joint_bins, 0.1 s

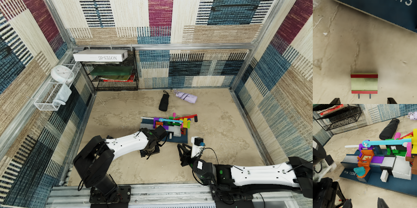R joints 79 58 19 16 51 43, 181 -57 168, 87 43 -26, 30 -86 -42, 29. L joints -49 92 54 -47 -9 -62, 205 111 44, 16 3 -99, 24 -97 0, 50. Camera -109 69 863, 63 0 -78, -2 -100 -1

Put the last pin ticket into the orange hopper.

128 128 128 128 128 128 83 128 128 128 129 128 128 143
